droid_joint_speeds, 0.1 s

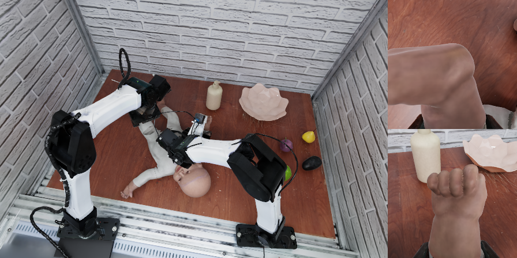R joints 55 111 70 -29 66 64, 351 -81 124, 81 -43 -39, -43 -90 8, 41. L joints -28 114 99 -67 -24 -60, 391 165 145, 30 29 -91, 55 -83 -8, 49. Camera -118 -47 846, 56 1 -83, 4 -100 2

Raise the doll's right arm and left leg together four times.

[-0.32, 0.00, 0.30, -0.36, -0.81, -0.07, 0.61, 0.29, 0.12, 0.07, 0.07, 0.36, 0.29, 0.52]
